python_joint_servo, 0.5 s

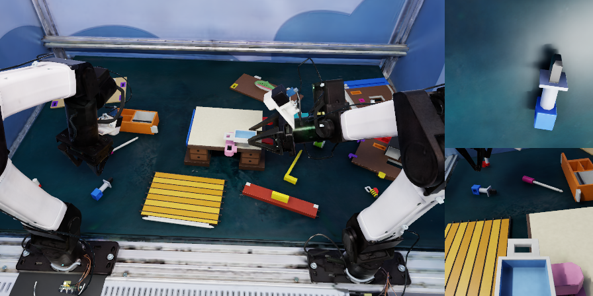R joints 13 82 34 5 -68 -35, 249 -89 135, 5 96 -27, 99 -9 -12, 33. L joints -9 78 53 -70 -9 12, 186 299 84, -8 17 -98, -38 -92 -13, 54. Camera -296 -34 686, 67 3 -74, 4 -100 0
right.servo_j([0.223, 1.439, 0.601, 0.083, -1.187, -0.617])
right.gripper.move(0.033)
left.servo_j([-0.163, 1.357, 0.919, -1.221, -0.153, 0.207])
left.gripper.move(0.054)

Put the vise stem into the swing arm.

right.servo_j([0.222, 1.419, 0.571, 0.109, -1.199, -0.688])
right.gripper.move(0.000)
left.servo_j([-0.172, 1.423, 0.935, -1.297, -0.071, 0.266])
